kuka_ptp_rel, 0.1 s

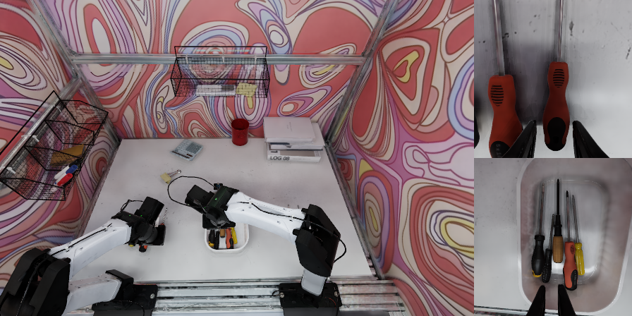R joints 60 102 82 -60 11 56, 211 -1 131, 26 6 -96, 5 -100 -5, 12. L joints -22 71 30 -39 -6 -19, 194 242 24, 21 3 -98, 0 -100 -3, 35. Camera -122 -57 883, 64 -1 -77, -1 -100 0

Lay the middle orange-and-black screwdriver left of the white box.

R: PTP_REL {A1 -2.57, A2 -0.07, A3 -3.11, A4 5.24, A5 -1.20, A6 -2.21}
R: GRIP(11.5)
L: PTP_REL {A1 0.02, A2 -0.84, A3 1.00, A4 -1.97, A5 0.01, A6 0.01}
L: GRIP(39.4)
